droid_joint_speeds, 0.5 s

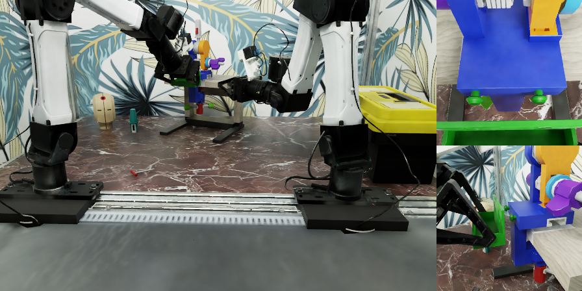R joints 23 103 33 73 -32 2, 372 -56 191, 58 81 5, 81 -58 -2, 44. L joints -32 95 72 -18 -8 -7, 414 73 193, 69 -29 -66, -38 -92 0, 84. Camera -658 -73 354, 95 4 -32, 4 -100 0

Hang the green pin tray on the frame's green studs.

[0.00, 0.00, 0.00, 0.00, 0.00, 0.00, 0.53, 0.01, 0.07, 0.08, -0.02, 0.00, 0.02, 0.26]
